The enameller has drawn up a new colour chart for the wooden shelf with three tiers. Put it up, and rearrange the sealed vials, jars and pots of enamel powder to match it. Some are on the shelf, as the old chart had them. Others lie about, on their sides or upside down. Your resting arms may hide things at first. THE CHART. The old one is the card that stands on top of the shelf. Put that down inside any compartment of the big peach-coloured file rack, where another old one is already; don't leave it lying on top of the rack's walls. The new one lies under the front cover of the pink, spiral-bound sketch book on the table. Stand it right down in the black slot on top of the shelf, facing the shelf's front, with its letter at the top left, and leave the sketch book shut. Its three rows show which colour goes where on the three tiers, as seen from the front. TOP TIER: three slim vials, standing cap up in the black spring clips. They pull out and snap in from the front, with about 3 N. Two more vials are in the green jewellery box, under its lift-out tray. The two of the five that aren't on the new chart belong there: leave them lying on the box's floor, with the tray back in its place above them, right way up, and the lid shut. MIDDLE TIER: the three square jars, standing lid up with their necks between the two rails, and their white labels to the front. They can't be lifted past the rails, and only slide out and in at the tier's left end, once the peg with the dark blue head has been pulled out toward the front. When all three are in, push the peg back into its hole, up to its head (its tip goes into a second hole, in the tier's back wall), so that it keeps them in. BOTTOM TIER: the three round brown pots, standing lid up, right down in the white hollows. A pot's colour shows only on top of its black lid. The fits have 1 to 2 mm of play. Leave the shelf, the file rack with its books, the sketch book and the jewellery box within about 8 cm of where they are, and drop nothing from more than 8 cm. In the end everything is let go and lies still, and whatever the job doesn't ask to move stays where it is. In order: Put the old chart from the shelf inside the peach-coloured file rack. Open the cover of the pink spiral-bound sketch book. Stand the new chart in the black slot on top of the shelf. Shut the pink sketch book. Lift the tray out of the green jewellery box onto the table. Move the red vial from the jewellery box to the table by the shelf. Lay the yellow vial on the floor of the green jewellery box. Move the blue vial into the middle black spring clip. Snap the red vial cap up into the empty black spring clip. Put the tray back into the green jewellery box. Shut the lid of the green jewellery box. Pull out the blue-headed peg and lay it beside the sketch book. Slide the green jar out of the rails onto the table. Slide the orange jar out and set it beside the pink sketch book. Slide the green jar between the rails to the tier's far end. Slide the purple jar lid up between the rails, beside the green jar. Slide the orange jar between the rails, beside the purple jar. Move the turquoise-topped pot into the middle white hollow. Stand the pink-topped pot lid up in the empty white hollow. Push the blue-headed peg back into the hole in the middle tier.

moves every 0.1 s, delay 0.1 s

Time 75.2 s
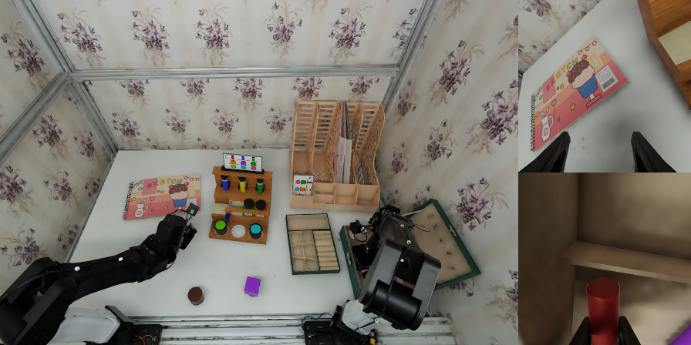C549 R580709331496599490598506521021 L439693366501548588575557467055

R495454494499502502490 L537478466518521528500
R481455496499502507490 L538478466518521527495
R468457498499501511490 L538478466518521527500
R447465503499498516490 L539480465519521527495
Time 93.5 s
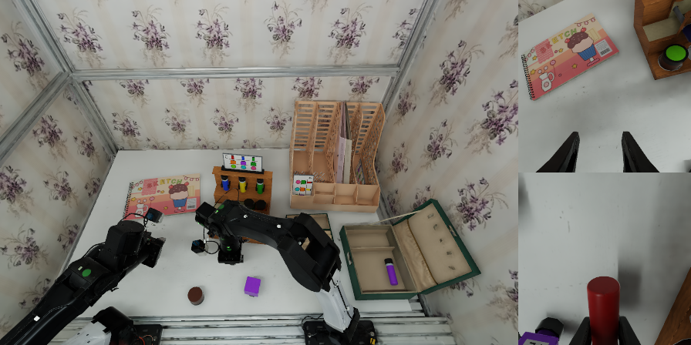C549 R474709335502600495499505600021 L419676346510570571596513474040

R512524502503499493490 L460488514487480485500
R511516502503500494490 L478494508491489491500
R509509504503500496490 L493496504495497495500
R508506504503500496490 L503497500498502497500
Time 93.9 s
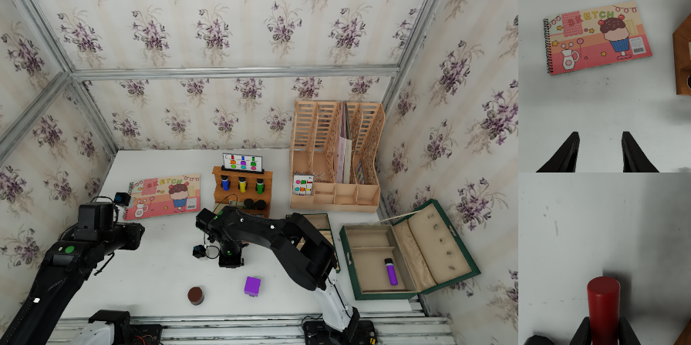C549 R476714335504600495499505600021 L407674350504576565600501493040

R508504504503500496490 L503495500
R508504503503500496490 L502494501
R508504504503500496490 L501494501
R507504503503500496490 L500495502
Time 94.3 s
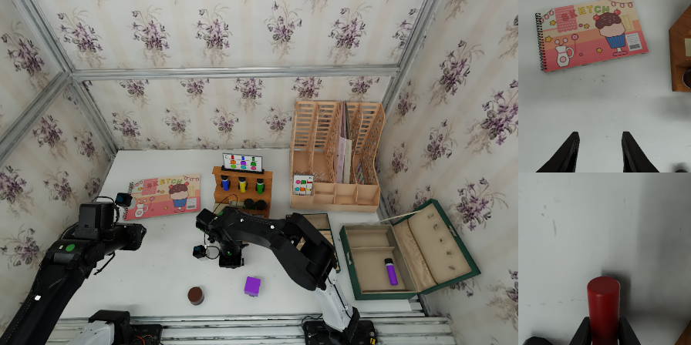C549 R476714335505600496498504600021 L408675350507577563600498491040

R505503502502500497490 L499496502
R503502501 L499499501
R502502500
hold
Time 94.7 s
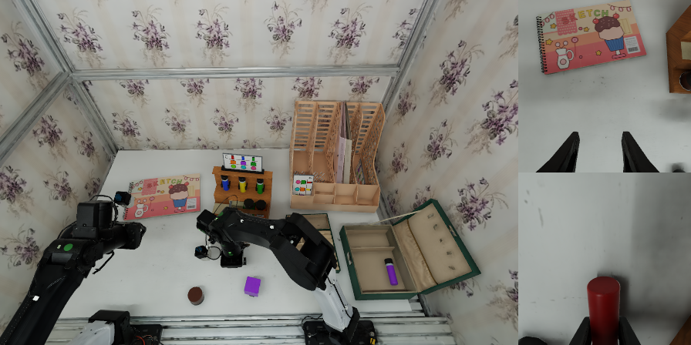C549 R478715336508600498498502600021 L408673350507577564600498491040

hold
hold
hold
hold
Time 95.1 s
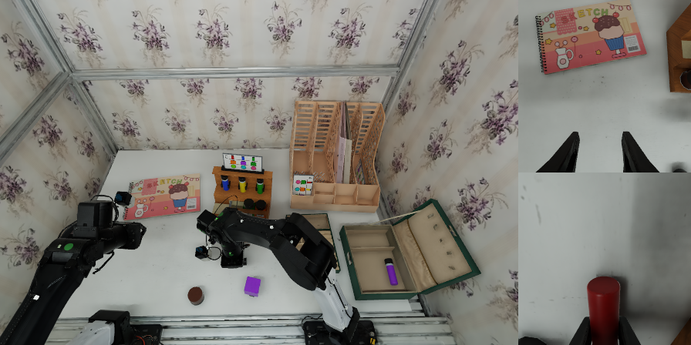C549 R478715336508600498498502600021 L408674350507577564600498491040

R500500500500500501525
R500500500500500501525
R500500500500500500521
R499498500
R499498500
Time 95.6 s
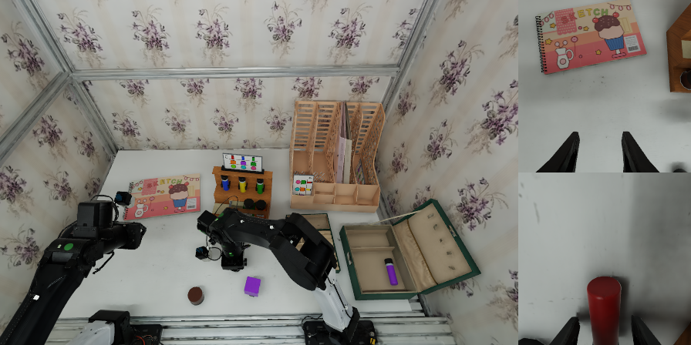C549 R478716336508600498498502600045 L408674350507577564600498491040

R499498501
R501498499499500499500
R504497498
R507490495497501497500
R511482493497501495500
R501468501501504499500
R490456511506507505500
R484449524515516514500
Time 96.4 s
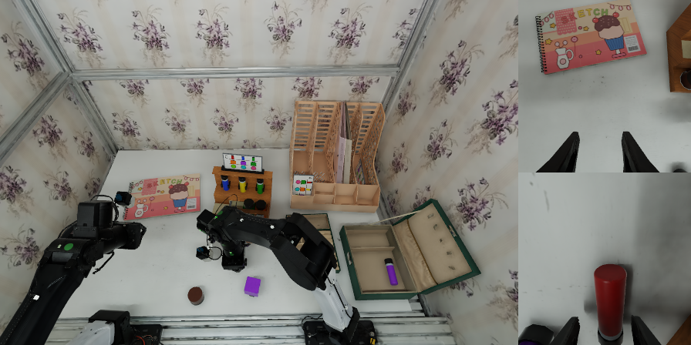C549 R479713335511599496500504600045 L408674350507577564600498491040

R485447533522524521500
R492448536526529524500
R497454538527532525500
R498459538527533524500
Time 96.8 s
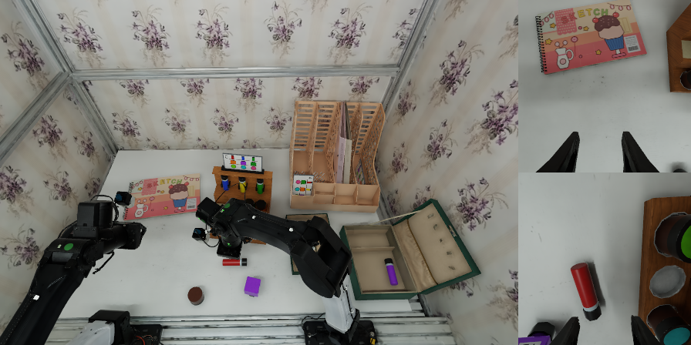C549 R476699343496599513520488597045 L408674350507577564600498491040

R498461539527533525500
R497460539528533526500
R497457539529533527500
R497455540530533528500
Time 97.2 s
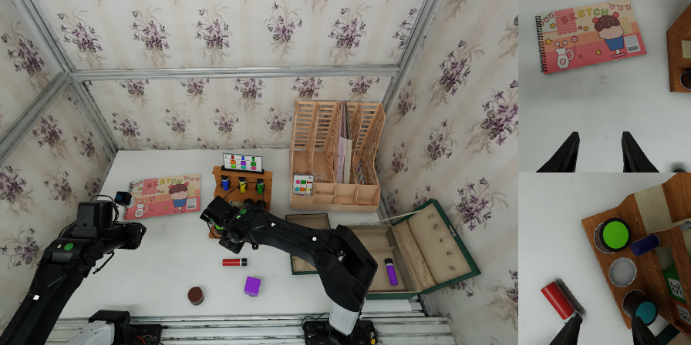C549 R478691352486590542554472579045 L408674350507577564600498491040

R498455540530534529500
R499456538530534529500
R500457535531533530500
R501458533531533530500
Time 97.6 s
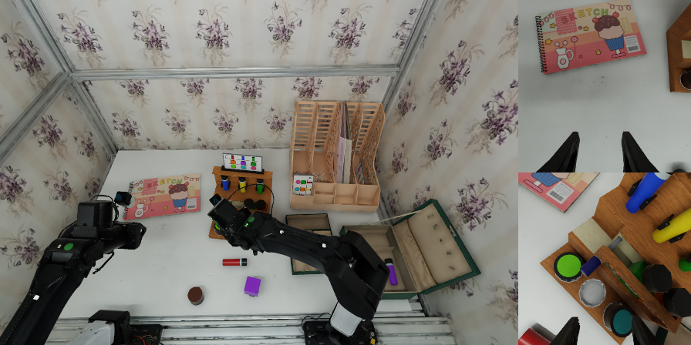C549 R479685362487574566580468551045 L408674350507577564600498491040

R503458532531533530500
R504458532531534530500
R505463530531534530500
R504474528528531526500
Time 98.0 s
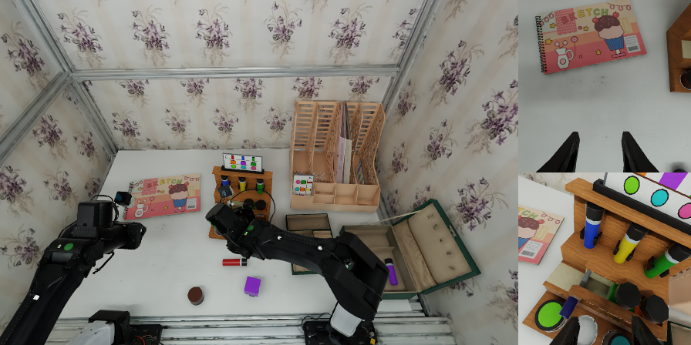C549 R481677370495552585596479518045 L408674350507577564600498491040

R503482525526528523500
R501486526521521519500
R500487529517516516500
R502488530512511512500
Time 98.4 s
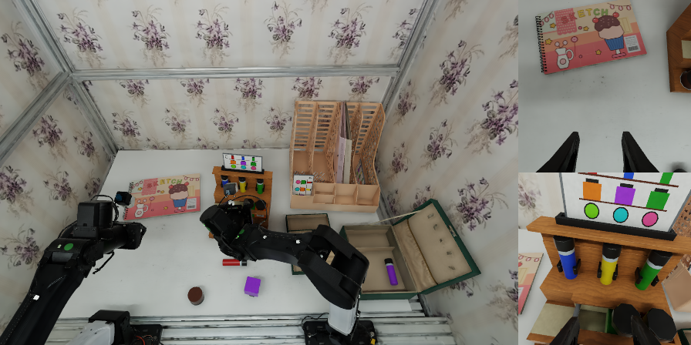C549 R481679377508538592599488497045 L408674350507577564600498491040

R505489532509509509500
R505486524507507507500
R501485514506504506500
R498484507506502505500
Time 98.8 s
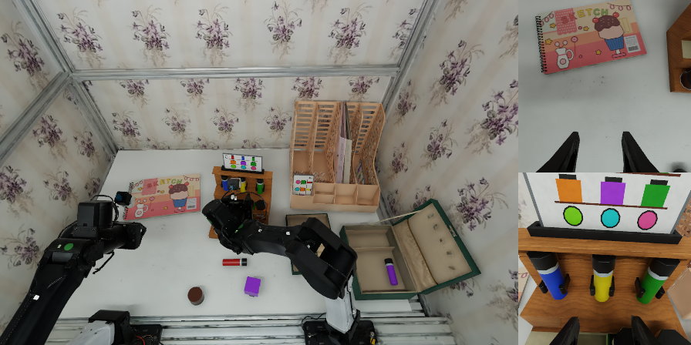C549 R483681384512535593599492490045 L408674350507577564600498491040

R497485505506502505500
R497485505506502505500
R498486504505502504500
R499488504504502503500
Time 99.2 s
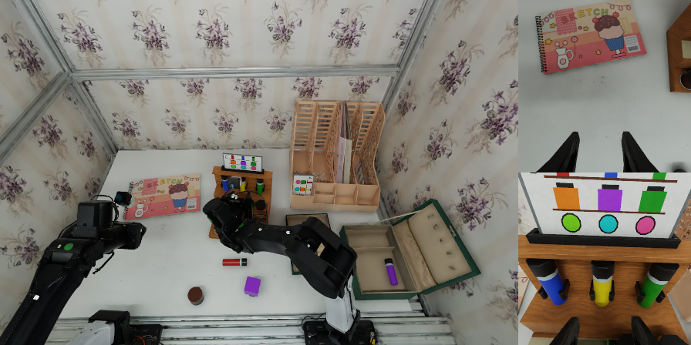C549 R483679384512534593599494489045 L408674350507577564600498491040

R499491503503501502500
R500495501
hold
hold
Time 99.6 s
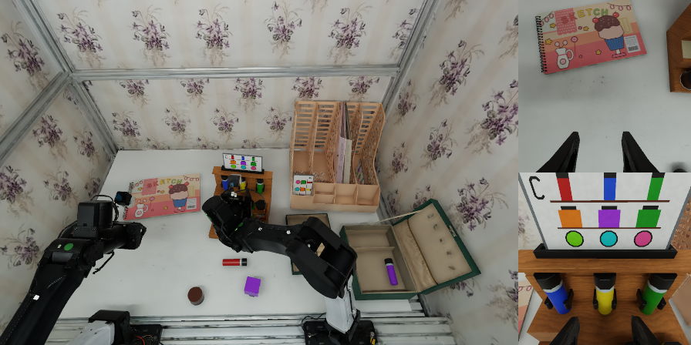C549 R483676385512531594599497488045 L408674350507577564600498491040

hold
hold
R499501510501499502500
R498501520502498505500
R499505526501499505500
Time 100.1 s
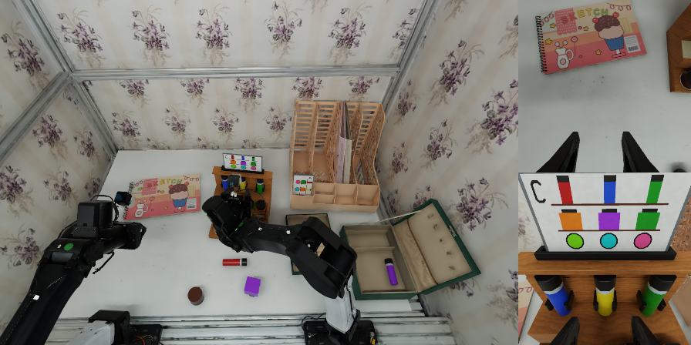C549 R483676386512530595599498488045 L408674350507577564600498491040

R500507529500499503500
R499507523
R497506517
R496504510499497501500
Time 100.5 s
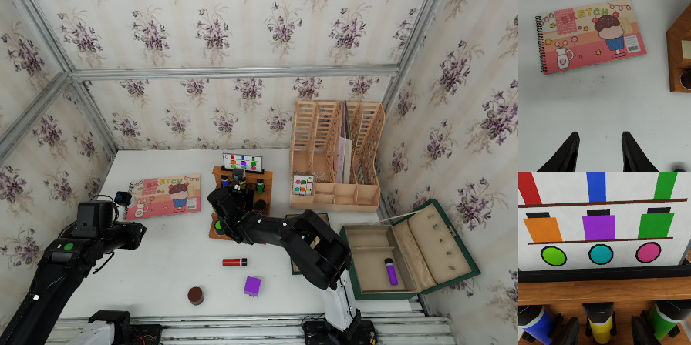C549 R485678394514529595599500485045 L408674350507577564600498491040

R494502506499497502500
R494501504499497502500
R495502503499497501500
R495503502
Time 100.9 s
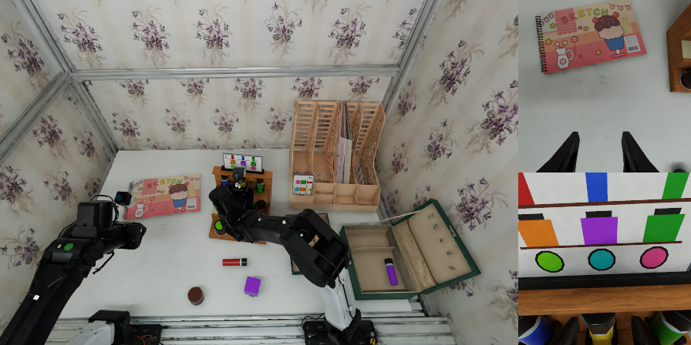C549 R485678395514529595599500486045 L408674350507577564600498491040

R496503502
R496502502
R498502502
R499501501500500501460
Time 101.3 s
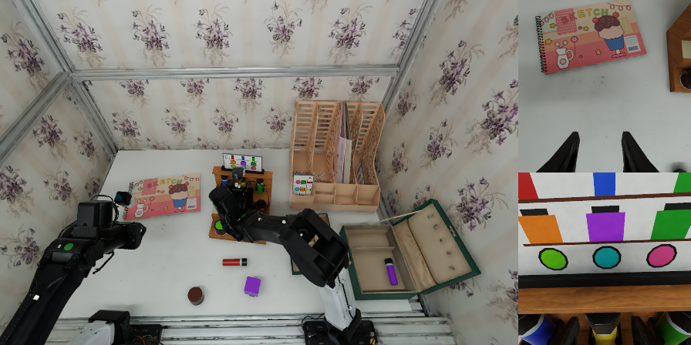C549 R484679396512530595599500487045 L408674350507577564600498491040

R500500500500500500460
R500500500500500500475
R499500500500500500479
R499500500500500500479
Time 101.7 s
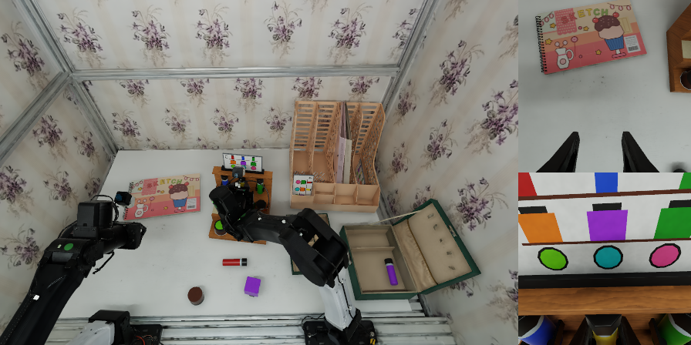C549 R484679396512530595599500488021 L408674350507577564600498491040

R499500500500500500479
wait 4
R500500496
R501501491500502499490
R501500488
R503500485
R502501482499501498490
R502502478498500498490
R502498478498500497490
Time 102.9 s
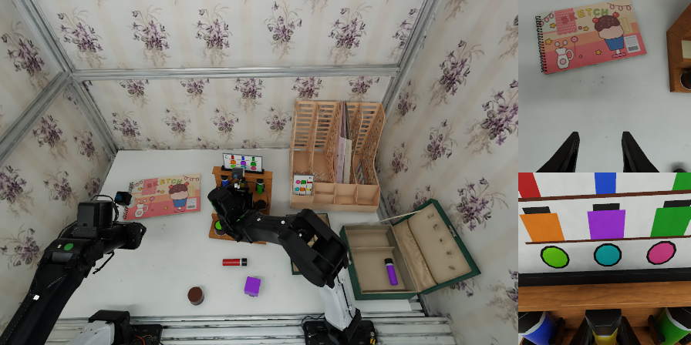C549 R484679395513530595599500486021 L408674350507577564600498491040

R503492479497499497490
R505485483498500498490
R508479486499501499490
R506480479498501500490
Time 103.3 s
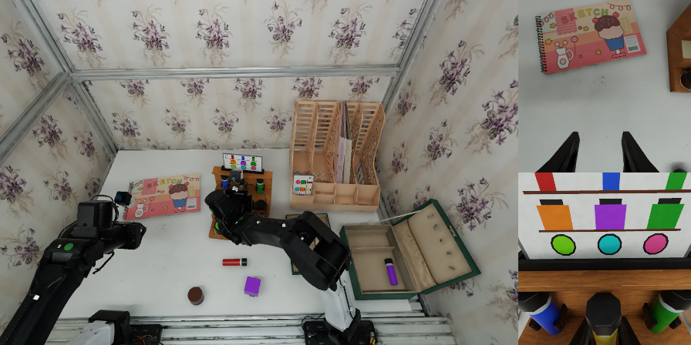C549 R483679392514532594599497487021 L408674350507577564600498491040

R506482471497501500490
R512488459490499498490
R521494450484497496490
R547493448475497496490
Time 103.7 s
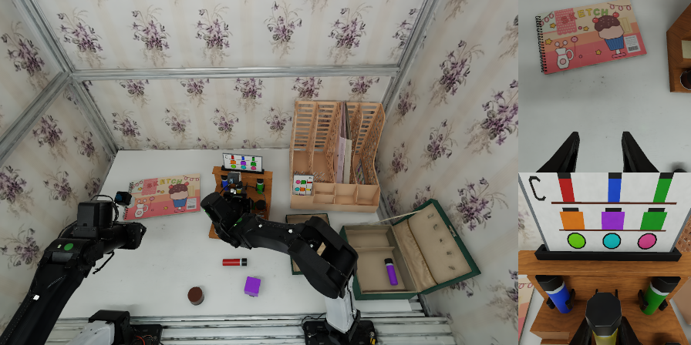C549 R483674383511538592599496490021 L408674350507577564600498491040

R568494447468497496490
R580494446464496496490
R585496446462496496490
R581499444462494496490
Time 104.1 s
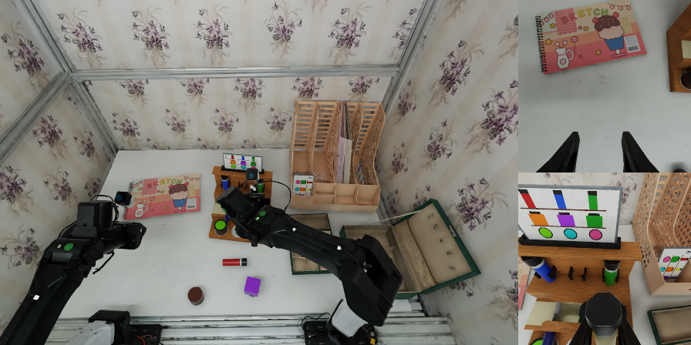C549 R502665371506560579600497494021 L408674350507577564600498491040

R574499443462492496490
R569497446464490498490
R567495448466488500490
R566506450469488500490
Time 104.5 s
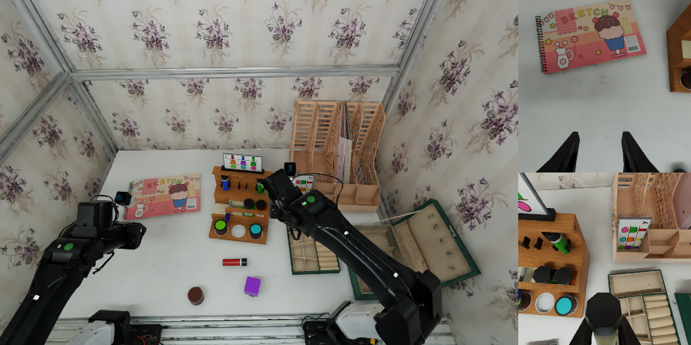C549 R525661361503582557600498497021 L408674350507577564600498491040

R564514451471487500490
R561527453472487499490
R559535455472487499490
R557542455472487499490
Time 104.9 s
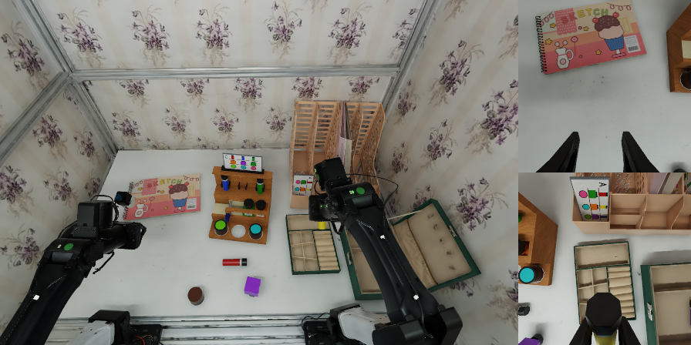C549 R546664353502592539600499498021 L408674350507577564600498491040

R557547454471488499490
R558548454470488499490
R558548455470489499490
R557547461473492500490
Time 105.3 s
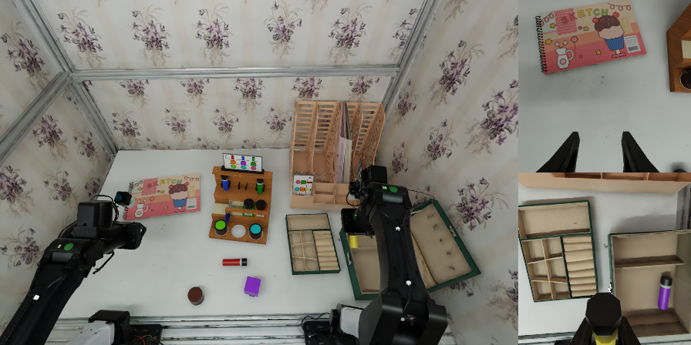C549 R569676343503599514600497499021 L408674350507577564600498491040

R555545467476496500490
R533543469481497503490
R512542471484498505490
R496528476490497504490
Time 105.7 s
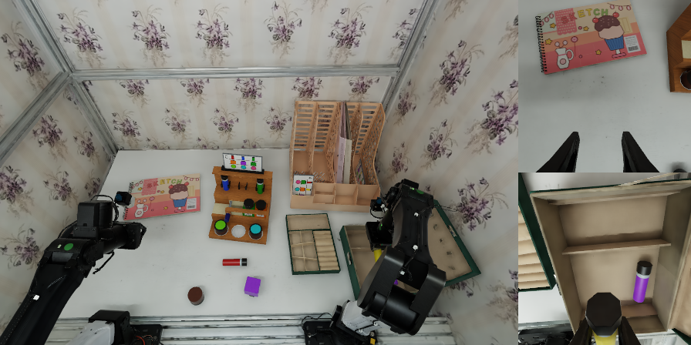C549 R587691336501600493600498497021 L408674350507577564600498491040

R492515482493497503490
R493505486496498502490
R493503486496499502490
R493503485495499503490
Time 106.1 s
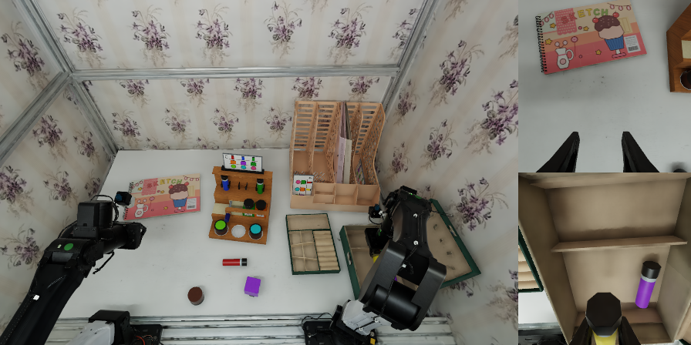C549 R587695335500600490600500499021 L408674350507577564600498491040

R492503485495499503490
R492502486495499502490
R494500488496499502490
R496498492
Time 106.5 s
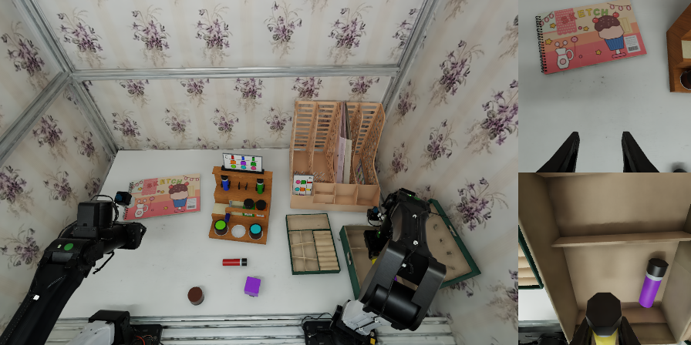C549 R586697333498599487600502500021 L408674350507577564600498491040

R498498495
R499499498
hold
hold
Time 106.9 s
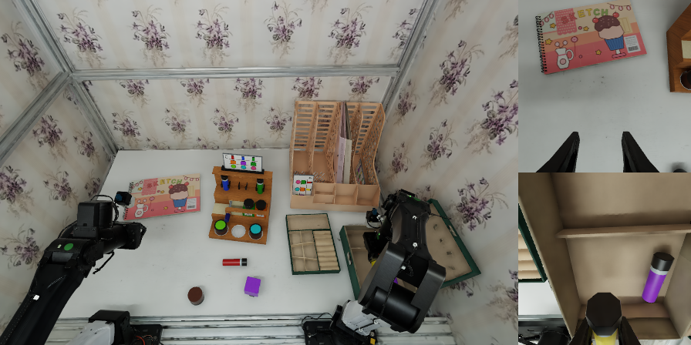C549 R585696331498599486600502501021 L408674350507577564600498491040

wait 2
R503500502503499499490
R506500504506499498490
R507512505507499498490
R507524508507500497490
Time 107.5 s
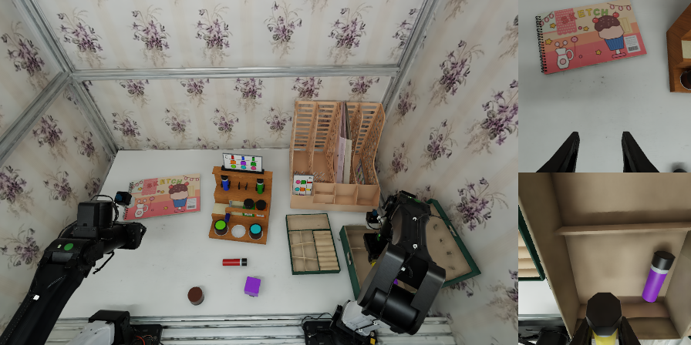C549 R585696330498599487600502501021 L408674350507577564600498491040

R504533507505500498490
R503536507503500499490
R503530505502500500490
R502526502500500501490
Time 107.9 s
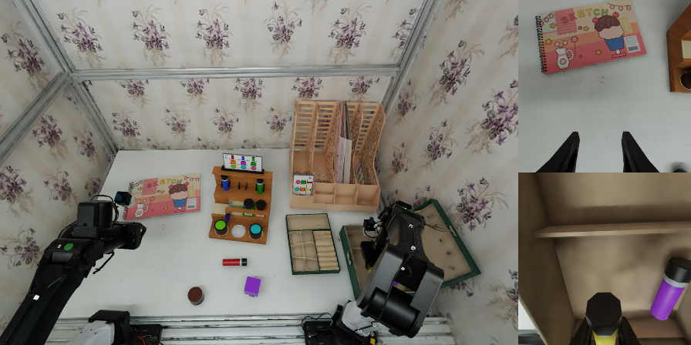C549 R585707328498599487600502502021 L408674350507577564600498491040

R502516503
R503509506
R503505507
R503504506
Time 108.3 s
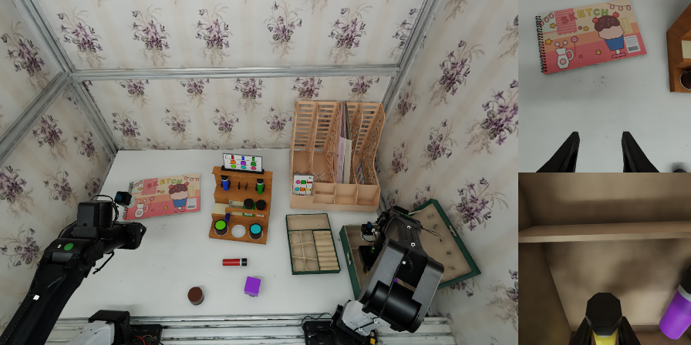C549 R585710327498599486600502502021 L408674350507577564600498491040

R502504505
R502504505
R501503504
R501502503
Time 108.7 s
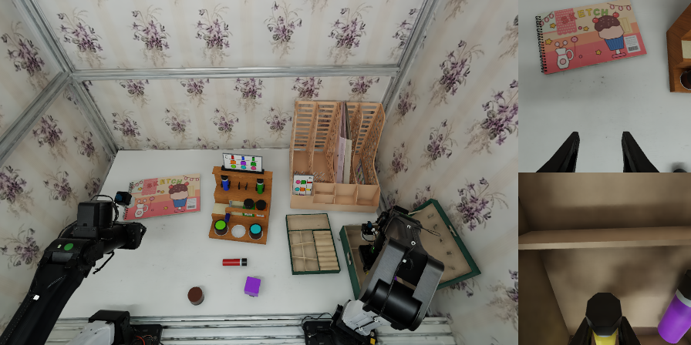C549 R585711328498599487600502502021 L408674350507577564600498491040

R501500502
hold
hold
hold
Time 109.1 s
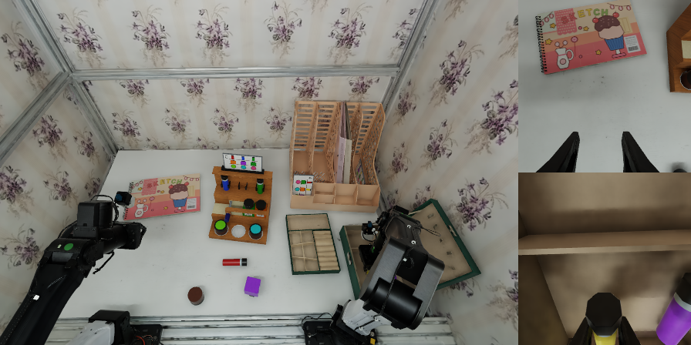C549 R586711329498599487600502502021 L408674350507577564600498491040

hold
R499500500500500500525 L513486522513494499500
R499500500500500500525 L526473543527488497500
R498499498499500500521 L548472552532491495500
R497499496498500501500 L556475551533492493500
R495493493496500502500 L560478548531493493500
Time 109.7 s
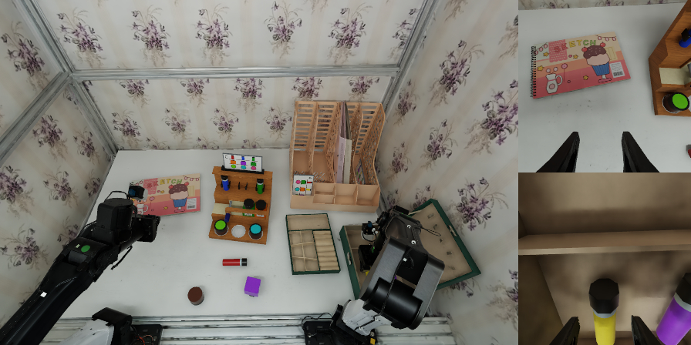C549 R586711329498599487600502502045 L421669358510563577599498489040

R492486490495500503500 L562479545530494493500
R493477493495500503500 L561479543529495493505
R496470496497500502500 L560476541530495492505
R500467504501500499500 L560484537526497494500
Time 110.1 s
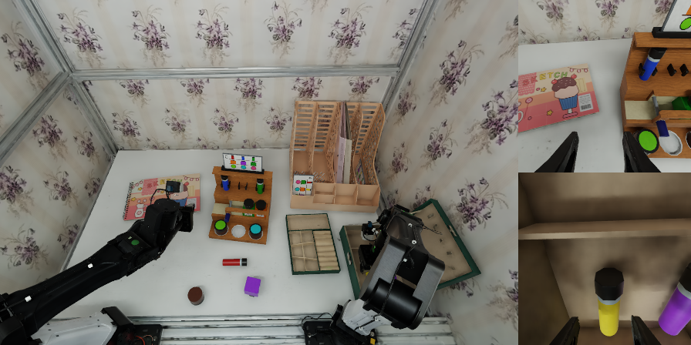C549 R585708327496599484600504502045 L444670370514545588599499486043

R503467509504500497500 L561491534523499495500
R501475506503500498500 L549492533518500496500
R499484502 L537490534514500497500
R496492498 L519489534510498498500
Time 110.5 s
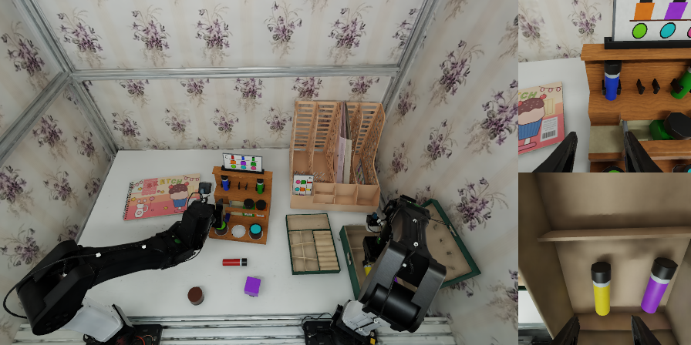C549 R587700330498599487600502502045 L463677378517533593598500482044

R496494497 L510493533506497499500
R497494499 L501495524504497500500
R497494499 L498496515502498500500
R498494500 L499495506
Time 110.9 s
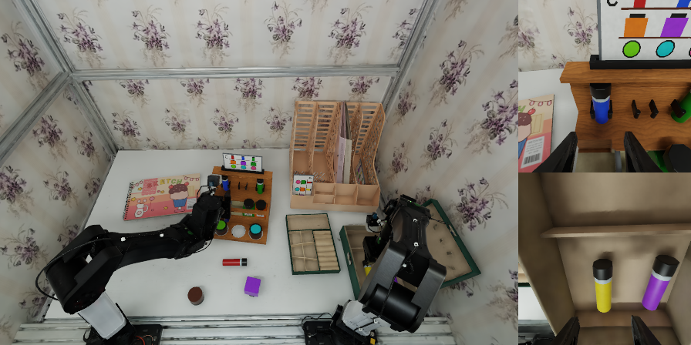C549 R586700330498599486600503502045 L467677386516528595599500484044

R499495501 L501494504
R500497501 L501494504
L501494504
L501495504
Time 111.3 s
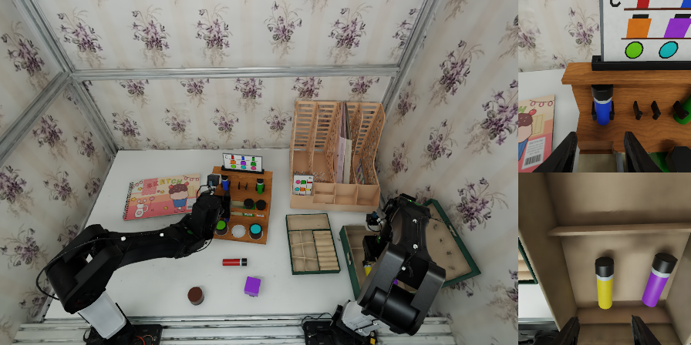C549 R586698330498599487600502502045 L467676387515528595599500484044

L500497503
L500499502
hold
hold
